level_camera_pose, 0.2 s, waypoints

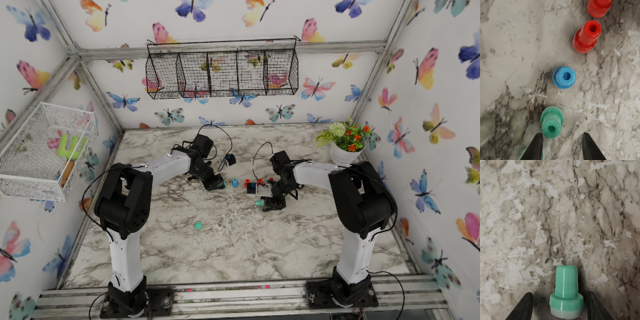R 85 790 411, -45 89 -3, 0 3 100, 48. L -87 755 482, 43 89 15, 43 -5 -90, 38. Camera 808, -1 78 62, 100 1 0
R521697353455589497500503600048 L478689371543589515543495410038

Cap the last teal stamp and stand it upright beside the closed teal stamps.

R521698354455589499501501600048 L479675366556582515548483414037
